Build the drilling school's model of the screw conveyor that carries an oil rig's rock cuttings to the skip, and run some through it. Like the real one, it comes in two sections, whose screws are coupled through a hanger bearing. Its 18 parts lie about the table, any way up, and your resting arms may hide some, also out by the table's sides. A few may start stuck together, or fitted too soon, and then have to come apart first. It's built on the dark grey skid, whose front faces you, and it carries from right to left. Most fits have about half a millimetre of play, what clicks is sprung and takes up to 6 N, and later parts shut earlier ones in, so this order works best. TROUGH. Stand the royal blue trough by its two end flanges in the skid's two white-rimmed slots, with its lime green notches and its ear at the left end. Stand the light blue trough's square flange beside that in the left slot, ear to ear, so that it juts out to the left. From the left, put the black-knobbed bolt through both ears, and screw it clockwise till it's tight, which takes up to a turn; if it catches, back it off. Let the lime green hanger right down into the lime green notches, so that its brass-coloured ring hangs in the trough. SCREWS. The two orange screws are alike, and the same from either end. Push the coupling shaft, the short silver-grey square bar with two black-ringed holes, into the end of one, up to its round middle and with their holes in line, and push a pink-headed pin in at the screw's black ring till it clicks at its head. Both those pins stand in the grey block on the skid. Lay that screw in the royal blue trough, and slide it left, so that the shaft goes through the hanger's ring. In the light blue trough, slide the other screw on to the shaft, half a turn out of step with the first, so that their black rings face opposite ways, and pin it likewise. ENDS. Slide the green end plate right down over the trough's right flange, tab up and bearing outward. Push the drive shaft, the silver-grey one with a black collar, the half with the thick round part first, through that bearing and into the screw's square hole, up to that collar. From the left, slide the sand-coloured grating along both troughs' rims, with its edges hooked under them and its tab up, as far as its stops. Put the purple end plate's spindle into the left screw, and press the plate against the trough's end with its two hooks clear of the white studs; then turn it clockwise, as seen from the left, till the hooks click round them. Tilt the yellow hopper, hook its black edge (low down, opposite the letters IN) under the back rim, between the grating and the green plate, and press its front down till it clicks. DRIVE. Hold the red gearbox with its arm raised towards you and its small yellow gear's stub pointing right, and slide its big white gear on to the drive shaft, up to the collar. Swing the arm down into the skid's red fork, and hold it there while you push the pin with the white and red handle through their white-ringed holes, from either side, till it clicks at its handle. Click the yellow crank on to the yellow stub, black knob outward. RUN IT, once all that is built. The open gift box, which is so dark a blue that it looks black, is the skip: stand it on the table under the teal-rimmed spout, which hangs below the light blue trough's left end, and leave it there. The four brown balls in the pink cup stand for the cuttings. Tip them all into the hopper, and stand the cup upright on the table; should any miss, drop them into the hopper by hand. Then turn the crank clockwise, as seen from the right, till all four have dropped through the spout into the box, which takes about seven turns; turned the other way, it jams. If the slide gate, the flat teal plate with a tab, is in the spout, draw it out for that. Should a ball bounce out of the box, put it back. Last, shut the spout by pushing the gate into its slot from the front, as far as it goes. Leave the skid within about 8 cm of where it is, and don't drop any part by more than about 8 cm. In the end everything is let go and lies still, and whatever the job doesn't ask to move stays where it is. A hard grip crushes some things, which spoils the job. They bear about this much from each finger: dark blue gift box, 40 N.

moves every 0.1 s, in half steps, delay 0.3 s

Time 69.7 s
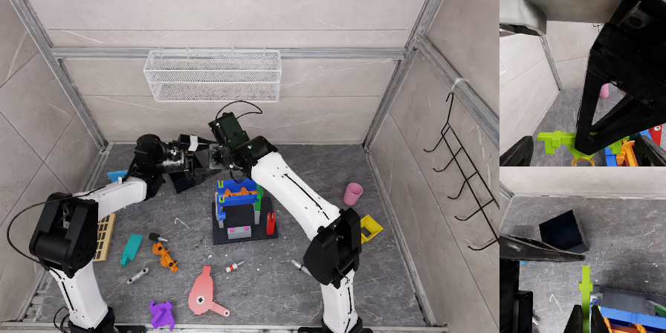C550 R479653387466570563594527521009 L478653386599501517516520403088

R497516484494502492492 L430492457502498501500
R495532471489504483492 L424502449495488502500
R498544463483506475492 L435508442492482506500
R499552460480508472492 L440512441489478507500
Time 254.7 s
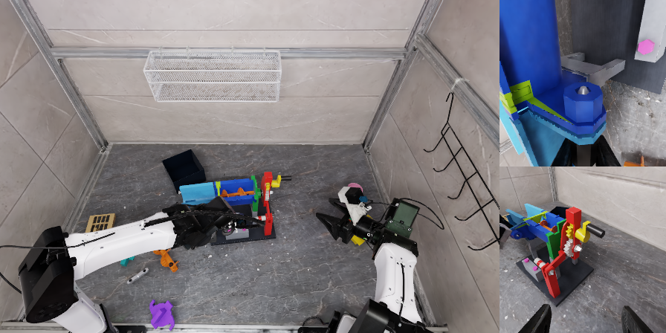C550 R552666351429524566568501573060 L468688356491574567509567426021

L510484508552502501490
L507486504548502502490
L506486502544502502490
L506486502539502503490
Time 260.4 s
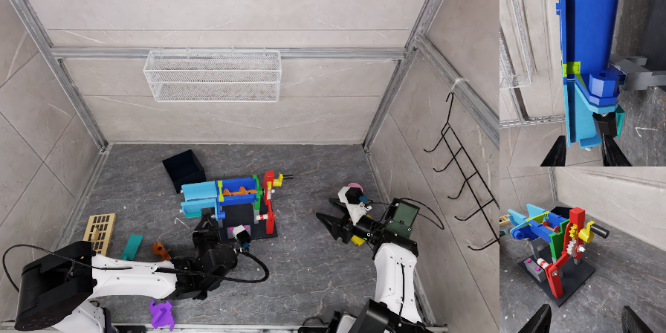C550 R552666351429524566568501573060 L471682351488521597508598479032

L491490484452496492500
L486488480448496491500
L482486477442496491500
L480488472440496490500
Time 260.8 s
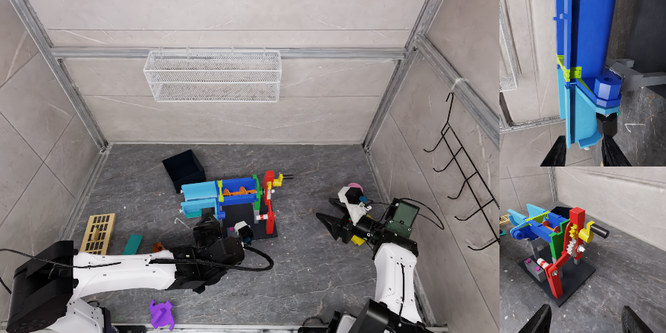C550 R552666351429524566568501573060 L473680351490536593513593466032

L481488470437496491500
L482490466437496491500
L483494464437498493500
L484500465434498494500
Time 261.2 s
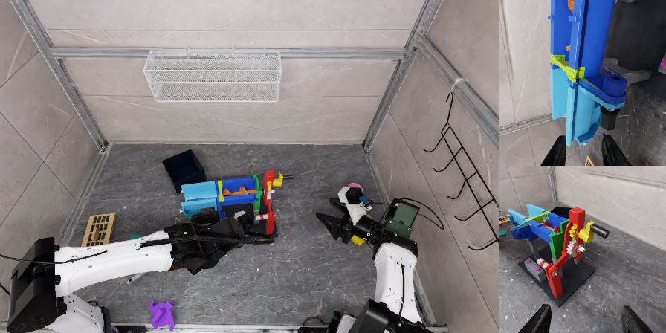C550 R552666351429524566568501573060 L473675351491557582521581446032

L486510466433500498500
L487514464431500498500
L489516464431504498500
L490514463431506498500
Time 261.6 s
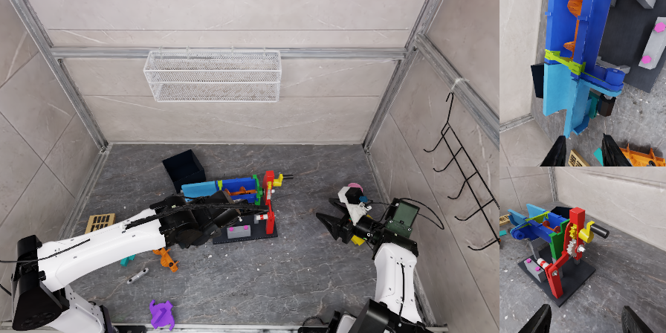C550 R552666351429524566568501573060 L472669350496575566530564429032

L490520467432510500500
L491524470434514501500
L492542480439520505500
L494552487445524507500
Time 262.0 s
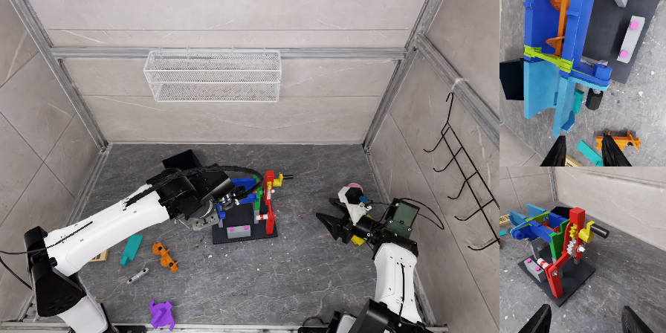C550 R552666351429524566568501573060 L472668350500590544534541415032

L495546484457522509500
L497542484466522507500
L499532483473522505500
L499528489475520504500
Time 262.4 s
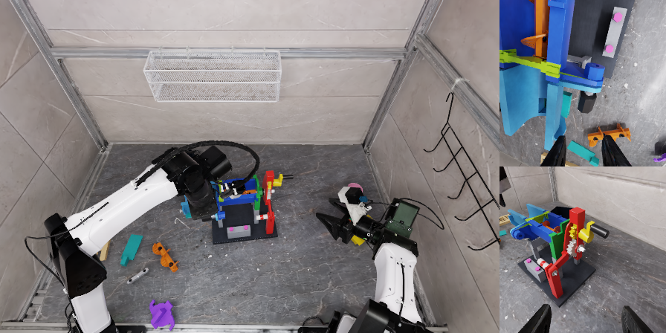C550 R552666351429524566568501573060 L471672353502597523530521407032

L498528493477518505500
L498526493479516506500
L498522489479514506500
L498520489480512504500
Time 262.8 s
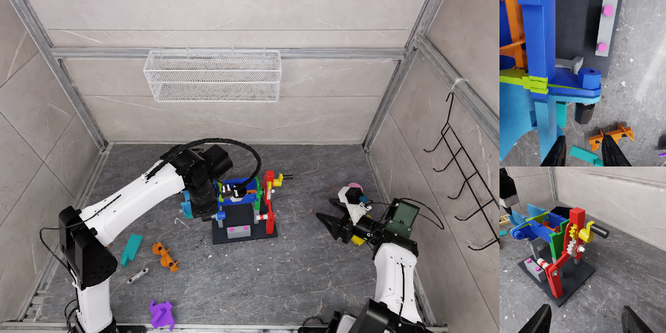C550 R552666351429524566568501573060 L471677354501599515523515404032

L496518488482510504500
L494520487482510504500
L497516484482508504500
L498512480484508503500
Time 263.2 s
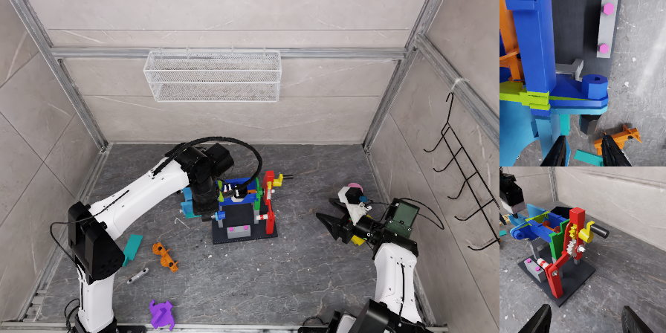C550 R552666351429524566568501573060 L471680357501599511517511402032

L499508478484506503500
L497506478484504503500
L495506477486504504500
L495506477486504504500
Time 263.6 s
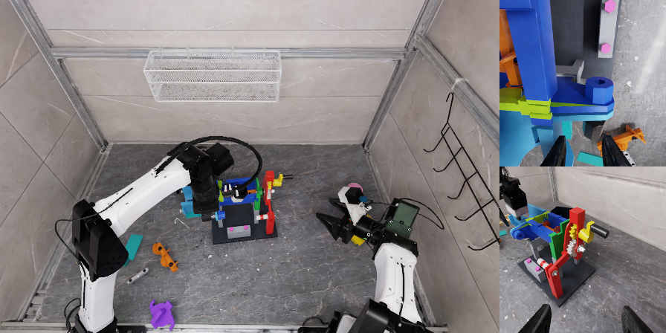C550 R552666351429524566568501573060 L471682358500600509514509401032

L494508479486502504500
L497506484490502503500
L499502491493500502500
L498500495
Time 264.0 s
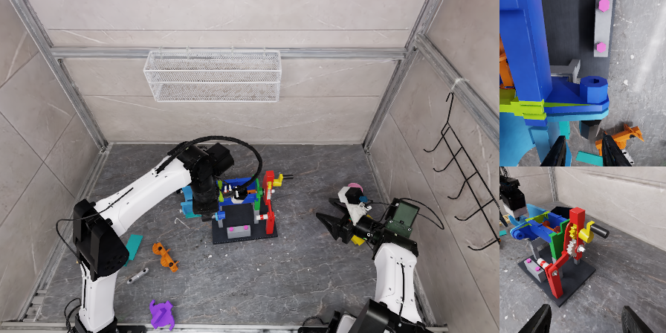C550 R552666351429524566568501573060 L471682357500600507513507401032

hold
hold
hold
hold
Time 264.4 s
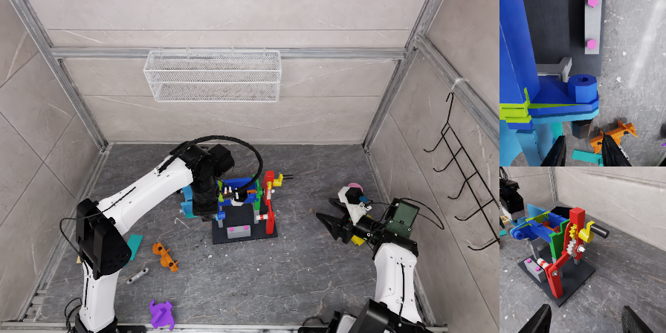C550 R552666351429524566568501573060 L471682355499600503513503401032

L497502501508500494506
L494504500517500489506
L492504499523500482500
L495486509532500473500
L502476520540500469500
L505478523541500467500
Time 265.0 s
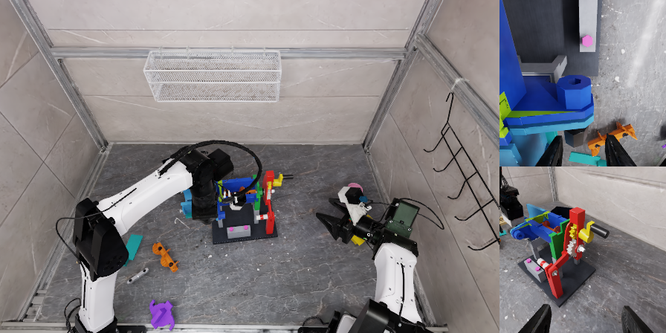C550 R552666351429524566568501573060 L469687353498600501513502401038

L509484522540500469500
L509486524540500469500
L511484525540500469500
L508480526540500469500
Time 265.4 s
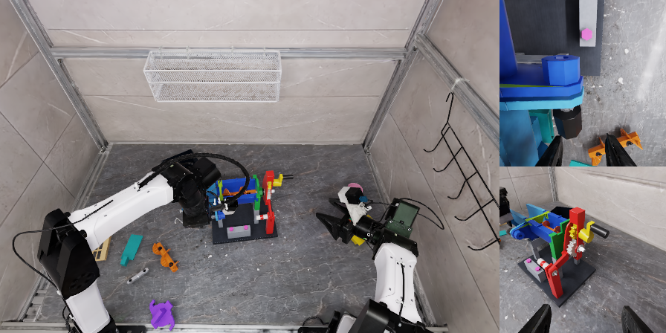C550 R552666351429524566568501573060 L466687351508599513513512402038

L512474527532500475500
L516472527525500481500
L518472527520500486500
L513478519515500488500
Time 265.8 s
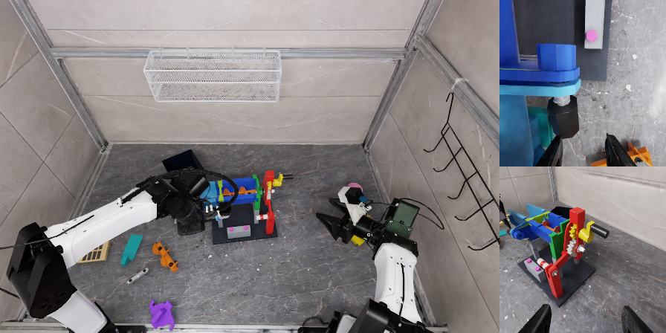C550 R552666351429524566568501573060 L465689350518595524515522404038

L509480511511500491500
L506482508511500493500
L506482508508500494500
L504486506508500496500
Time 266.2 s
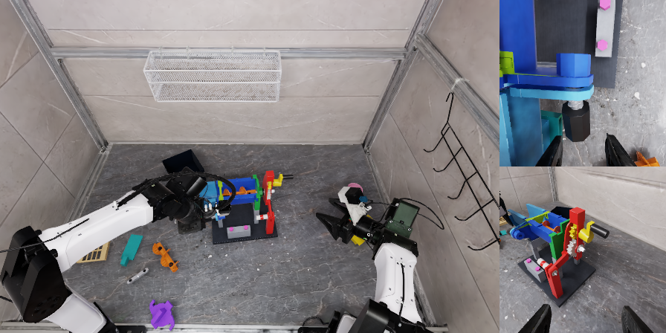C550 R552666351429524566568501573060 L466688353522593529516526405038

L503494503
hold
hold
hold
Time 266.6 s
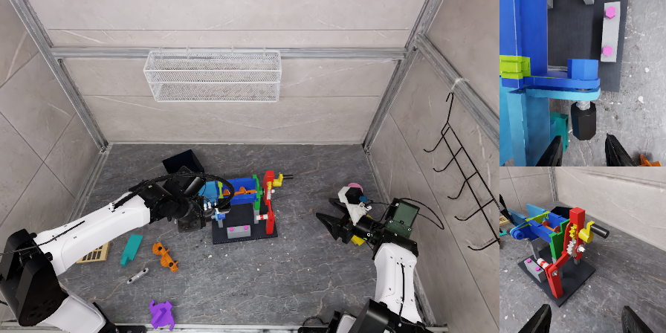C550 R552666351429524566568501573060 L467686354524591533517529406038

L504508499501498498500
L509514499499496496500
L508514501499496496500
L509512503499496496500
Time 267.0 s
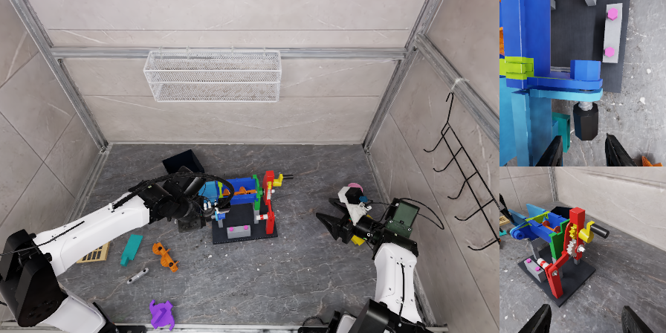C550 R552666351429524566568501573060 L467686354525591534517530406038

L511512506500496494500
L511514504
L511518504
L513520506
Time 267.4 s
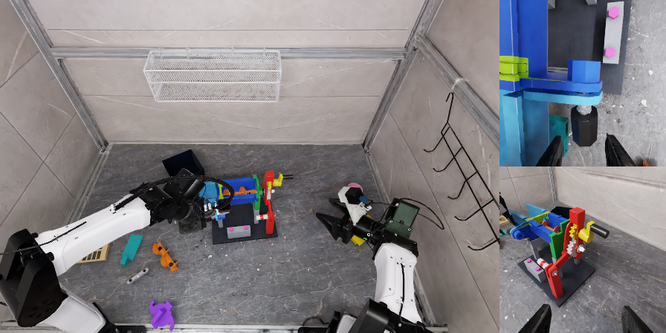C550 R552666351429524566568501573060 L467688354525590535518531407038

L513522506
L509522503
L508522501494498500500
L506522500494498500500
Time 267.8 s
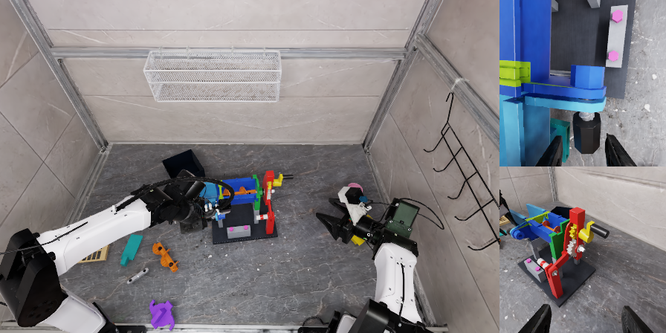C550 R552666351429524566568501573060 L468688355526590536519532407038

L507522498493498502500
L505522498493498502500
L505522498493498502500
L505518498494498500500
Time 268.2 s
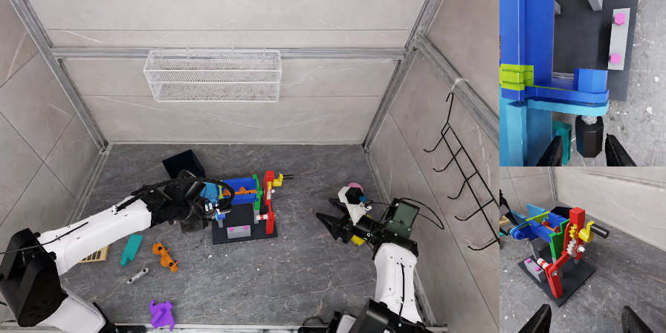C550 R552666351429524566568501573060 L468688356527589537519533407038

L505508498
L505502498
L504500499
hold
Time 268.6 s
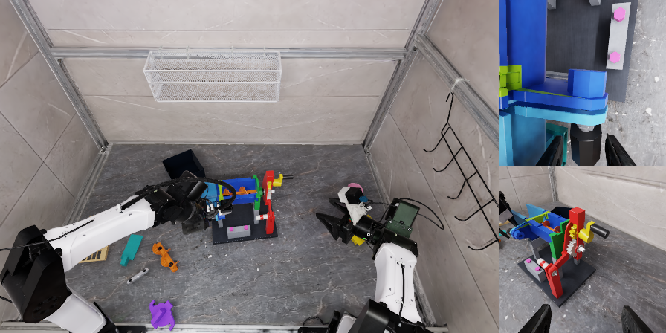C550 R552666351429524566568501573060 L468691356526590535520531407038

hold
hold
L500498500500502500462
L500498500500502500462
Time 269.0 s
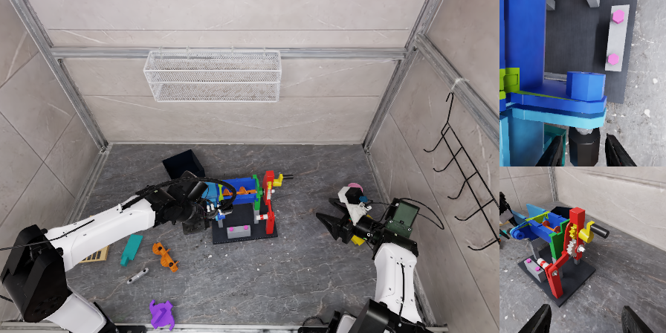C550 R552666351429524566568501573060 L469691356526590534520530407038

L500498500500500500480
L500498500500500500480
L500498500500500500480
hold
